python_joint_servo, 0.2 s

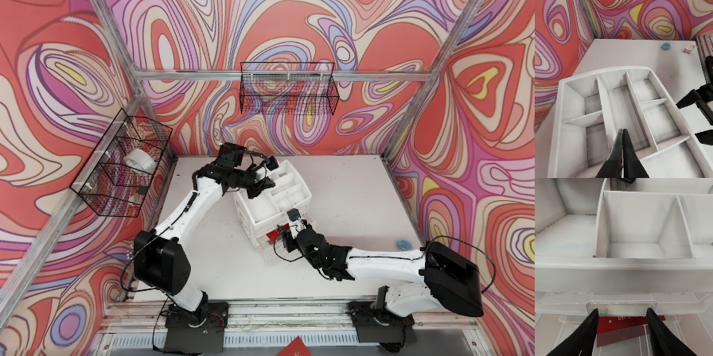R joints 63 82 36 20 32 12, 256 5 155, 82 44 -37, 48 -87 2, 56. L joints -22 92 85 -42 40 44, 350 56 265, 24 -79 -57, -97 -23 -10, 0. Camera -123 75 879, 63 -1 -77, -1 -100 0
right.servo_j([1.101, 1.429, 0.628, 0.355, 0.558, 0.213])
right.gripper.move(0.056)
left.servo_j([-0.376, 1.605, 1.487, -0.732, 0.706, 0.762])
left.gripper.move(0.000)

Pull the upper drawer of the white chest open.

right.servo_j([1.074, 1.466, 0.667, 0.360, 0.520, 0.205])
left.servo_j([-0.374, 1.622, 1.455, -0.781, 0.661, 0.757])
